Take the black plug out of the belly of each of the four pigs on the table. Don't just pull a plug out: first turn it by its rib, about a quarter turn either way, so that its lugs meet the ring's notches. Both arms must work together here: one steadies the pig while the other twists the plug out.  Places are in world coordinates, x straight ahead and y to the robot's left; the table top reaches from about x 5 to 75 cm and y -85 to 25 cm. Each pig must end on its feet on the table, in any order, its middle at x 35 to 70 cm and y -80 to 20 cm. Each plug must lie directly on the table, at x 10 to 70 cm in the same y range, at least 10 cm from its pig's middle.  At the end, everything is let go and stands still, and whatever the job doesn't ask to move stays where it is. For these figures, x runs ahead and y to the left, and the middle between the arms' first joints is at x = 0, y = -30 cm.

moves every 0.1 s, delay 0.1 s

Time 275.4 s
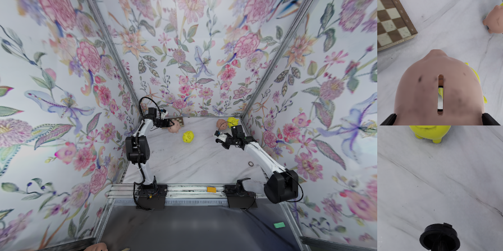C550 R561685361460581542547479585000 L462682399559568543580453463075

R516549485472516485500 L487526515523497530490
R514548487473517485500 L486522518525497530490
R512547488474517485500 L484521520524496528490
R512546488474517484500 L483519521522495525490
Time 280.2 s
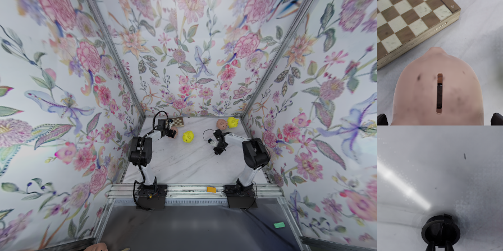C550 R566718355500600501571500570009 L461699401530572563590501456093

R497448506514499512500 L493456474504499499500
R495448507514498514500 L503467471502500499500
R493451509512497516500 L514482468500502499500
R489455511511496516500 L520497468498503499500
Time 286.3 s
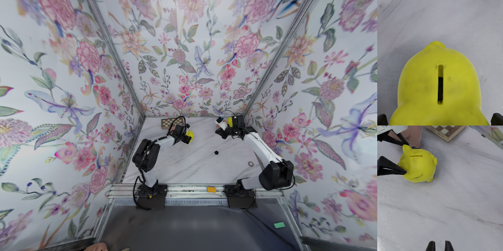C550 R554667373443568546565503576009 L497701388540571557581501441093

L508508510499501501500
L507506509
L506504508
L503503506
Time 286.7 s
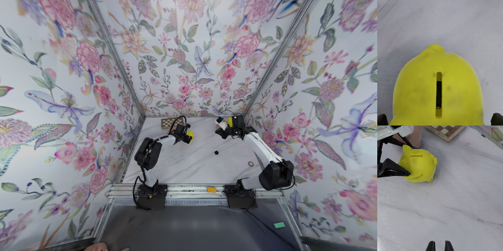C550 R554667373443568546565503576009 L499702389541572556581501441093

L502503506
L502503506
L502503506
L502503505
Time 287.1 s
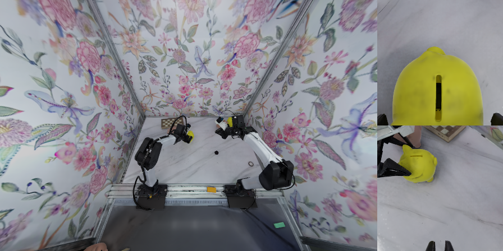C550 R554667373443568546565503576009 L499702390541572557581501441093

L501503502
L500502500
hold
hold
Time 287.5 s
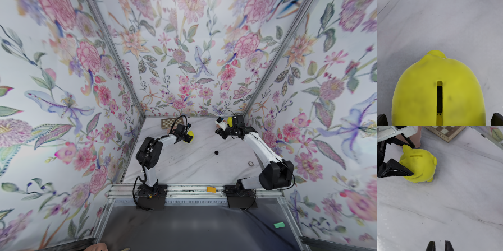C550 R554667373443568546565503576009 L499703390541572556581501441093

L500501500499500500460
L500501500499500500460
L500501499499500500460
L500502498499500500460
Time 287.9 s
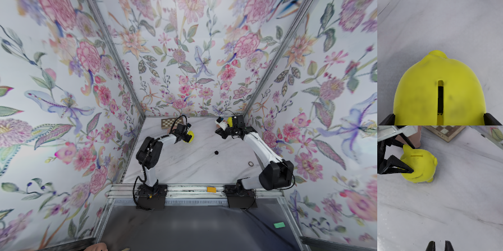C550 R554667373443568546565503576009 L500702391540572556581501441076

L500502498499500500460
L499502499499500500460
L499502499
R495500501502499503500 L498494499496500495490
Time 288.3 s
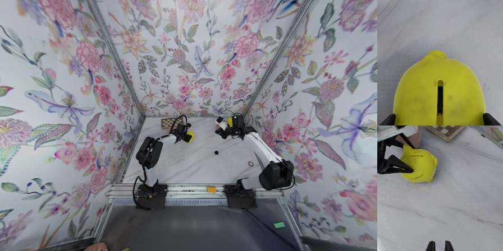C550 R554667373443568546565503576009 L500702391540572556581501441076

R491499501503498506500 L497486500494499489490
R487500502505497508500 L496479500490498483490
R484501500506495511500 L495473502488497478490
R482499499506495512500 L496467503488497475490
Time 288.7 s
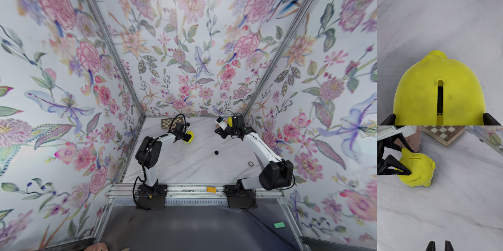C550 R553668375439563548564503577009 L497701391548573550582485444076

R481495499508495513500 L498462503488497473490
R480491499509494513500 L500459503489498472490
R479490498510494514500 L501457503489498471490
R478487497510493514500 L501457502490498471490
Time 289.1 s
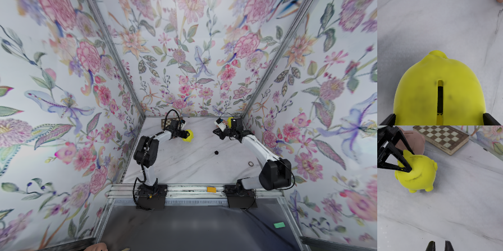C550 R550669376434556549562505578009 L495696392559568544579462452076

R478487497510493514500 L502458501490498471490
R478486497511493514500 L502458500490498471490
R478487496511493514500 L502456501491498471490
R478488496510493513500 L502454502492498471490
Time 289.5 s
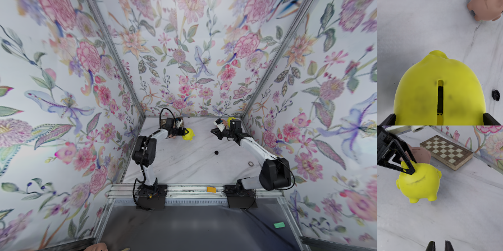C550 R545669377426544551558505581009 L494690392573557537568435466076

R478488496510493513500 L502454502492498471490
R479489497510493513500 L502455501492498471490
R479493496509493513500 L501457499492498471490
R480496497508493513500 L501460496492499471490
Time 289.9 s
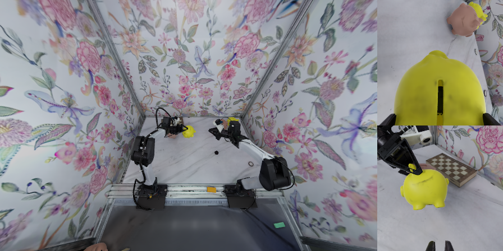C550 R540667378420531551555504584009 L493683393583542536551417479075

R480495496508493513500 L500462493491499471490
R480494496508493513500 L500460492492499471490
R480493496509493512500 L500458492493498472490
R481493495509494512500 L500456492495498473490
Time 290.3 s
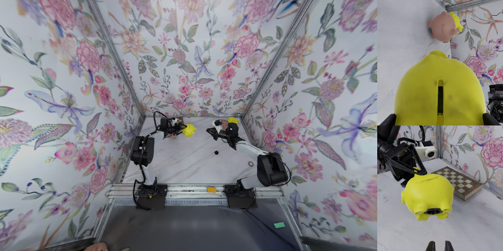C550 R536667379416521550551504586009 L494681392589528536532406494075

R483493494508494511500 L500455492497499475490
R486494493507495509500 L499456493499499479490
R488493494506495508500 L499459493501500483490
R489495493505495508500 L498463493502500486490
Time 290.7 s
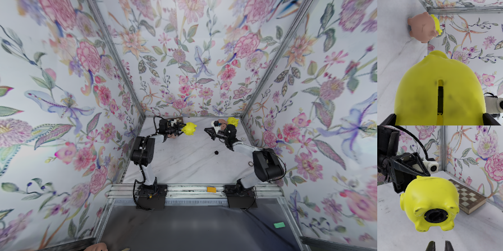C550 R532665380413510548548502587009 L495674391592513537512401505075

R489498493504495507500 L498466492503500488490
R489501492504495507500 L498469492503500489490
R491501491503496505500 L497473492504500492490
R493500491502497503500 L498476493505500494490
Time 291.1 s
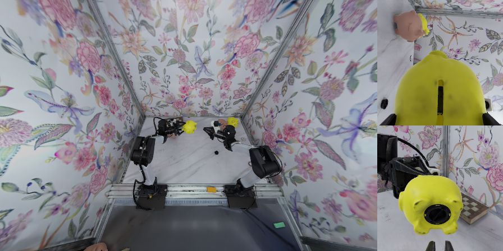C550 R531665380412504547547502588009 L495671391592507538504400508075

R495499491501497502500 L498479493506500496490
R496501491500497502500 L498481493507500497490
R496501491 L498482494507500498490
R496502492 L498483494507500499490
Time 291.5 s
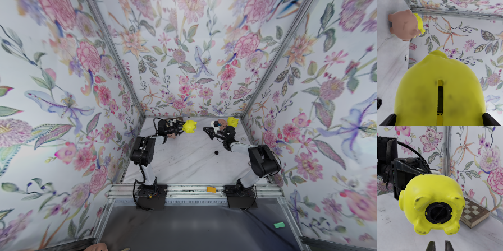C550 R530665379411502546546501589009 L495670390592505538502400508075

R496503493 L498484495506500499490
R497502495 L498487496505500499490
R499502497 L498493498503500499490
hold
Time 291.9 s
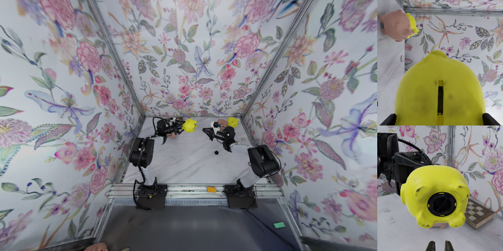C550 R529665378410502544544502590009 L495665389593501538500400502075

L499503501
L499503501
L499503501
L499503501
L500503501
L500503501
L501503501
L501503501
L500503501
L500503501
L501503501
L500502501
L500502501
L500502501
L500502501
R492500504498499500500 L500502500
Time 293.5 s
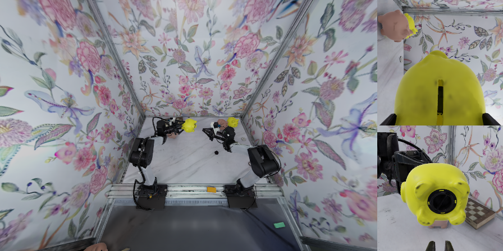C550 R529665377410502544544502590009 L494665389592501538500400502075

R483501508496497501500
R484500508497497501500
R483498510496497502500
R485496509496498503500
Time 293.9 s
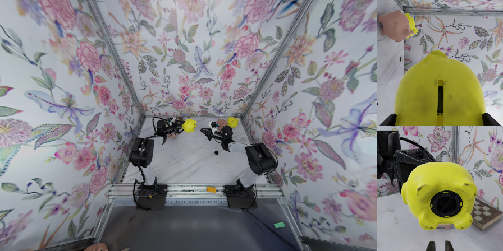C550 R524667379409503540541506591009 L494665389592501538500400502075

R483494510497498503500
R487495508498498502500
R490494508498499502500
R492493508499499502500
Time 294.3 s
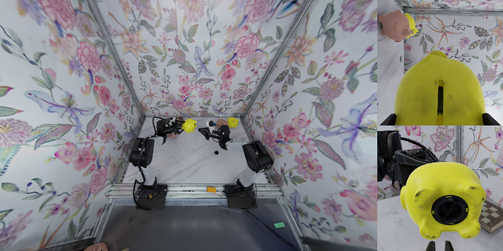C550 R521667380408503538538509592009 L494665389592501538500400502075

R490493508498499502500
R489495508498498502500
R489496507498498502500
R490496507498498502500
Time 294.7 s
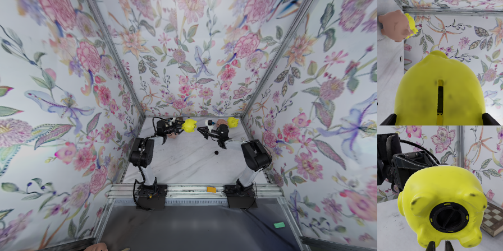C550 R518667381407502537537511592009 L494665389592501538500400502075

R492495506477499510500
R495494505456500518500
R497493504461500516500
R497494504474500511500
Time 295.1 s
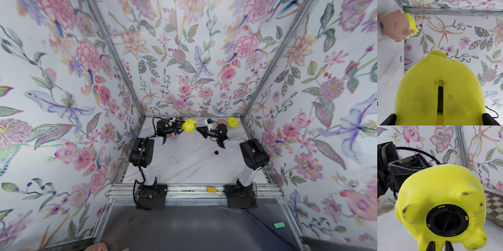C550 R517668382407502536533540585009 L494666389592501538500400503075

R497494504487500506500
R498494504494500504500
R498494504498500502500
R497493504
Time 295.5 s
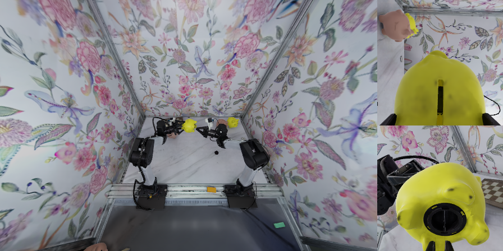C550 R517668382407502535532551580009 L494666389592501538500400503075

R498494504
R499496502
R499500501
hold
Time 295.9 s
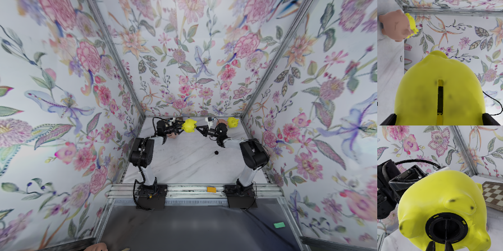C550 R517666383406501535531551581009 L494666389592501538500400503075

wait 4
R500501500 L504500499500501500490
R500501501 L507500497500502500490
L509500496
L511500495500503500490
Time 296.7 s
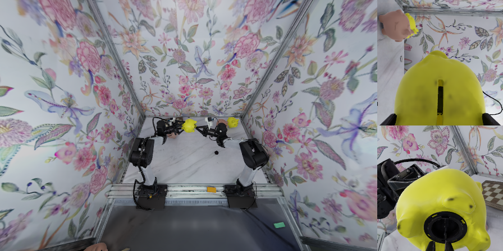C550 R516666383406501535531551580009 L494666389592501538500400503075

L510499495
L511500495500503500490
L510499495500503500490
L510499495
